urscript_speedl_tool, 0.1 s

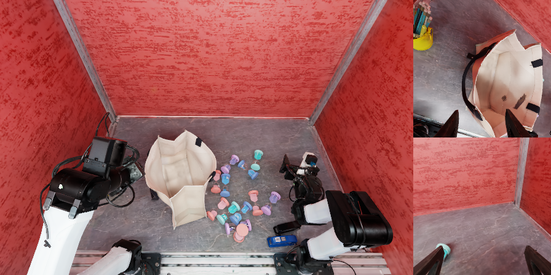R 396 733 486, 15 6 99, 99 7 -15, 93. L -212 558 318, 5 80 60, 81 -38 44, 52. Camera 888, 2 77 63, 100 -2 0

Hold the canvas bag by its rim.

speedl(in_tool([0.000, 0.000, 0.000, 0.00, 0.00, 0.00]), a=5) # right
rq_move(0) # right
speedl(in_tool([-0.045, -0.017, 0.056, 0.10, -0.18, -0.13]), a=5) # left
rq_move(137) # left
